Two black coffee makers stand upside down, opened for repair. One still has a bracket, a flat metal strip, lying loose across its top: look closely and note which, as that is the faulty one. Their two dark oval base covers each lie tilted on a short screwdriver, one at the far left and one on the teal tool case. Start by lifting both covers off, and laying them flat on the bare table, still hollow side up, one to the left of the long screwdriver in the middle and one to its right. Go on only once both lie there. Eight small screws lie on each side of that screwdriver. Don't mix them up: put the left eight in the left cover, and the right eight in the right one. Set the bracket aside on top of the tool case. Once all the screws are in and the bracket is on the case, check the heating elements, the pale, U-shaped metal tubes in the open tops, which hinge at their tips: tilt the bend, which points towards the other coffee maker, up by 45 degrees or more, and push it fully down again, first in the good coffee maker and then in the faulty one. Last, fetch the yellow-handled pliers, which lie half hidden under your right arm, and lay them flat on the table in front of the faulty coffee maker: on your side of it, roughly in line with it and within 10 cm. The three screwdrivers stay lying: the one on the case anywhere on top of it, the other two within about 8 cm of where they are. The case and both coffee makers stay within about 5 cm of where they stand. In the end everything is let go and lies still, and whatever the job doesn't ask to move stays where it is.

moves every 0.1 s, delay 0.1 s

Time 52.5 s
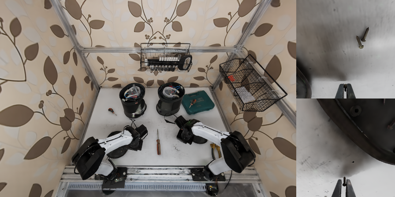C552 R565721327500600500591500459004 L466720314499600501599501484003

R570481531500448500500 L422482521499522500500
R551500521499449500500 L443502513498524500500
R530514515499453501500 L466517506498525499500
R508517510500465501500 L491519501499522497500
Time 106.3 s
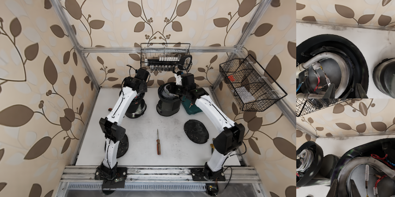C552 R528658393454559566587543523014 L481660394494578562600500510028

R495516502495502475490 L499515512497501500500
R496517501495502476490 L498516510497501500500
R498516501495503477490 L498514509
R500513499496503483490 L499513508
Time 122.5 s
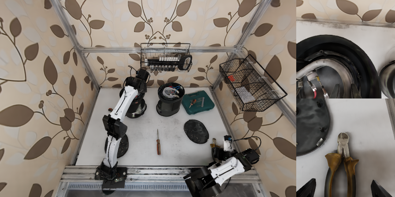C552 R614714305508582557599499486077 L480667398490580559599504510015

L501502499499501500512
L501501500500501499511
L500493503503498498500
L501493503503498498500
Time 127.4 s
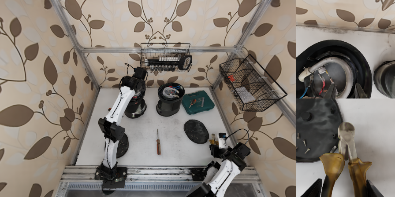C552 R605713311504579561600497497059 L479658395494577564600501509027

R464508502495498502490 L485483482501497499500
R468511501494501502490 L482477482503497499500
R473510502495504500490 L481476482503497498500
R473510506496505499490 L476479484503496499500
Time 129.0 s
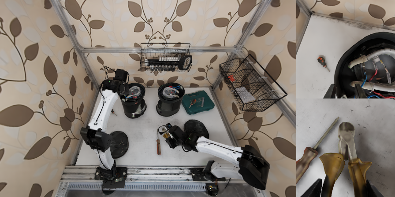C552 R525714327468586539580503561059 L448655384483578560597502524027

R429488530508483503490 L475486490504500498500
R429490528508482502490 L475487489504500499500
R430491527507481502490 L475487489504500499500
R430492526507481501490 L475486490504500499500
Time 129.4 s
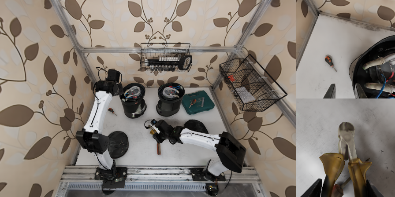C552 R505712333460585534568503573059 L440655383482579559596502527027

R431493525506481501490 L475486490504500498500
R434499524505480500490 L475487490504500498500
R437506523504480498490 L475488490504500499500
R450518523504482497490 L478487490504500499500
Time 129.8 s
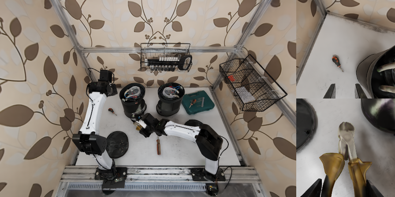C552 R477711342449582526549503587059 L429654381479579558595502531027

R461528522503483496490 L481487491505501499500
R482532517503486496490 L486487492504501499500
R495531516502489497490 L490488492504502499500
R503525511503493498490 L496488494504502499500
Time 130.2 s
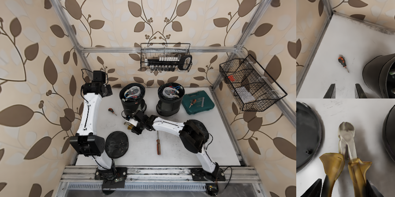C552 R469720344448583517536503593059 L424654380478579558594502533027

R503519513504497499490 L500488495504503499500
R501513513505500501490 L501488495505503499500
R500511511505500501490 L501487495505502499500
R501509510504501501490 L501487495505502499500
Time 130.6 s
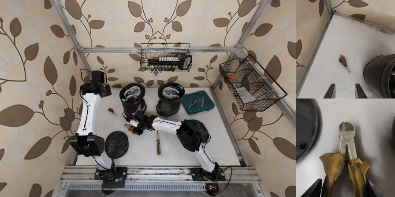C552 R469723345447583516533503594059 L424654380479579558595501532027

R503510509503501500490 L501487495504502499500
R504511508503502499490 L501489495504501499500
R505511508503502499490 L501493497
R505511508503502499490
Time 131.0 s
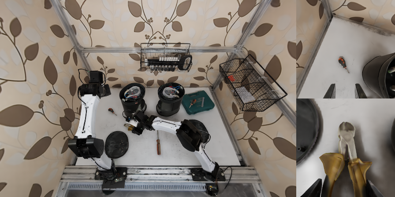C552 R469723346446583516532503595059 L424650378480576562595499531027

R505510507503502498490 L500502501
R504507507502502498490 L500503501
R503503506 L500503501
R502499504 L499503501
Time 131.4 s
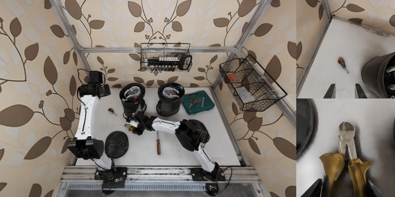C552 R470726347448583518533501594059 L424650378481576562595499531027

R501498502 L499503501
L500502501
R500498499 L500502501
L500502501
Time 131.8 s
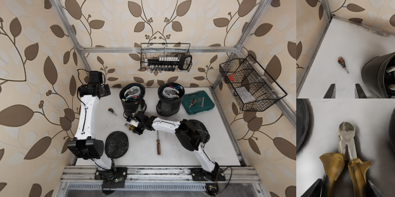C552 R470726348448583519534500594059 L424650378481576562595499531027

R500498499 L500502501
R500499499 L500502501
L500502501
R500498499
R500498499
R500498499 L500502501
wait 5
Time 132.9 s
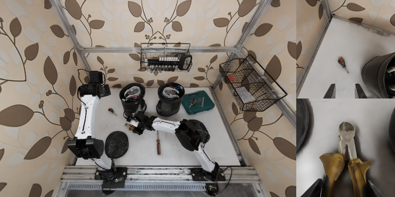C552 R470726348448583519534500594059 L424651378481576562595499531027

R500499499500500500515
R500499499500500500515
R500499499500500500511
hold
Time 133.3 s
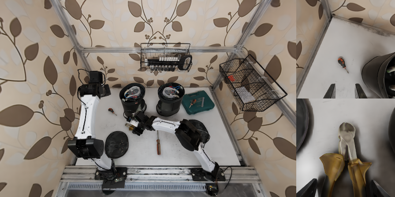C552 R470726348448583519534500594073 L424651378481576562595499531027

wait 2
R502490499
R503481499
R507466491
R511453484
R517452473
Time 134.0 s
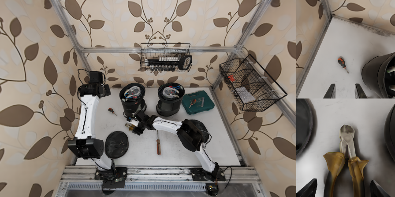C552 R471718347447582520534499594073 L424651378481576562595499531027

R523460463
R523481460497500496500
R520495464497501495500
R514506478497502495500
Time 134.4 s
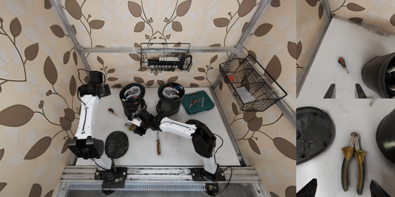C552 R476703337443580520532499595073 L424651378481576562595499531027

R511511489497503495500
R506510496498502496500
R505509497498502496500
R505509497498502496500
